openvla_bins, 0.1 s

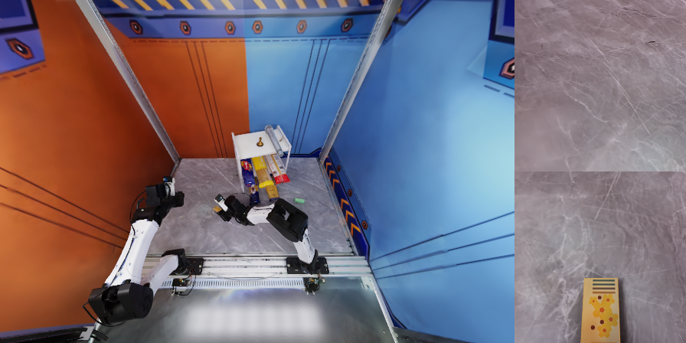R -204 216 887, -70 3 71, 53 -65 55, 63. L -408 126 785, -10 -11 99, 99 -11 8, 44. Camera 890, -1 -65 -76

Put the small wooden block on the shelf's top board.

122 130 135 128 128 127 167 128 128 128 128 128 128 118
